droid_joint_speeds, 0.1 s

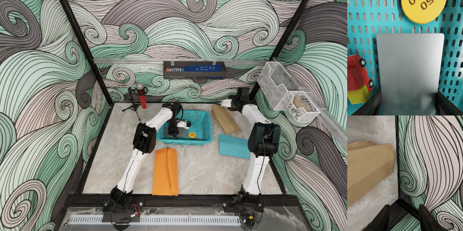R joints -5 123 104 -21 -4 -93, 599 -343 171, 77 0 -63, 63 1 77, 40. L joints -29 148 135 -72 8 62, 443 37 28, 1 -17 -99, -100 2 -1, 76. Camera -132 52 881, 65 0 -76, 0 -100 1

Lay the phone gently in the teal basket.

[0.00, 0.00, 0.00, 0.00, 0.00, 0.00, 0.56, 0.00, 0.00, 0.05, -0.02, 0.00, 0.00, 0.62]
